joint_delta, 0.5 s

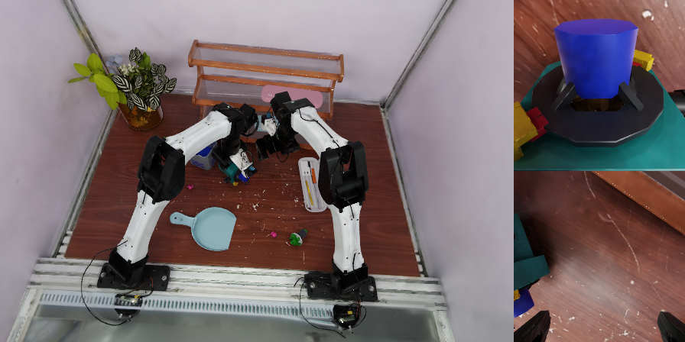R joints 25 126 109 -65 -13 -3, 408 -89 80, 3 25 -97, 45 -87 -21, 87. L joints -34 135 120 -75 -5 99, 385 58 56, 4 9 -100, -73 68 3, 58. Camera -135 -40 883, 51 0 -86, 4 -100 2

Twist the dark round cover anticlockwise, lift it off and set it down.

R512370335576515484463 L554368421538677466459
